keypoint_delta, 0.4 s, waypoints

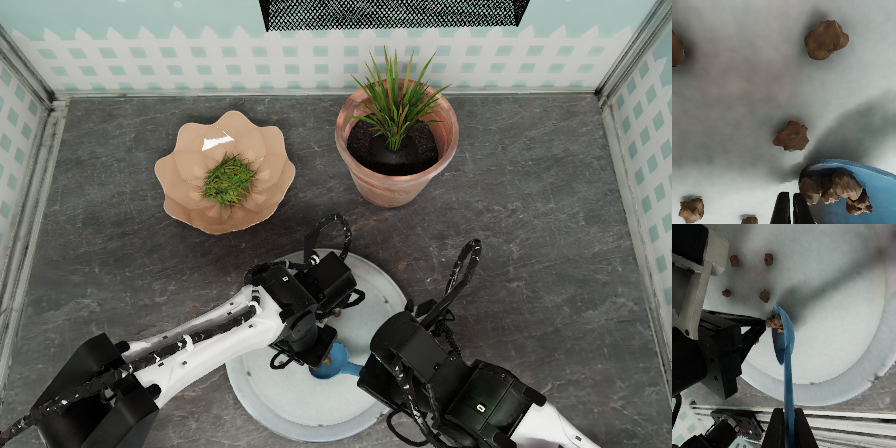R 42 776 111, -45 86 23, 75 51 -43, 4. L -56 883 165, 8 99 -10, 86 -11 -49, 0. Camera 916, -1 91 40, 100 1 0

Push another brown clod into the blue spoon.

R519472521503503500496498504 L492486536509499506509499507
